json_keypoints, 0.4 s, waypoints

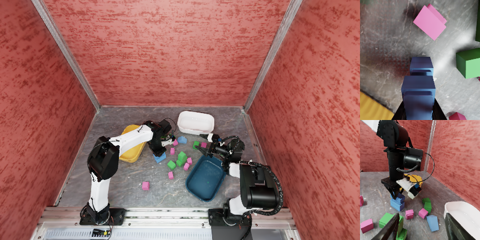R 314 -166 203, 42 91 -1, 90 -42 16, 62. L 312 61 71, 0 0 -100, -81 -59 0, 31. Camera -114 -64 906, 63 0 -78, 0 -100 0
{"right": {"points": [262.9, -274.8, 204.2, 276.7, -148.9, 196.6, 350.5, -183.2, 209.5]}, "left": {"points": [311.5, 61.2, 190.7, 291.3, 46.1, 70.7, 332.2, 76.0, 70.7]}}

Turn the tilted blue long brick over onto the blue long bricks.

{"right": {"points": [263.0, -274.9, 204.1, 277.1, -149.1, 196.6, 350.2, -183.0, 209.6]}, "left": {"points": [310.9, 58.1, 188.0, 302.1, 52.2, 68.0, 318.2, 64.0, 67.9]}}
